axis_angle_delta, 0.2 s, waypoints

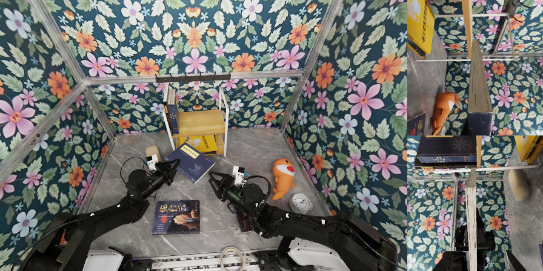R 257 -43 215, 71 71 -1, 0 -1 -100, 49. L 339 97 220, 71 -70 0, 0 0 100, 8. Camera -99 0 821, 70 -3 -71, -6 -100 -2

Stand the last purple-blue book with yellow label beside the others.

right position: -0.9 -0.9 -1.0; rotation: -0.63 0.77 0.00 1.7; gripper: 5.0
left gripper: 0.0
